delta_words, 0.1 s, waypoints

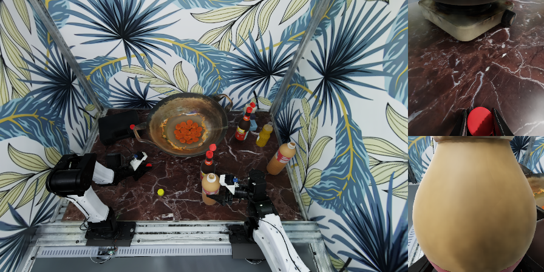R 56 716 267, -97 15 19, 19 0 98, 66. L -266 887 444, 70 50 52, 61 -4 -79, 28. Camera 902, 3 81 59, 100 -4 0

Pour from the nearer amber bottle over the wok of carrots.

R left 12 up 52 away 11 cw 3 tipleft 1 close 41 L left 9 up 4 near 33 tipaway 2 cw 1 close 28
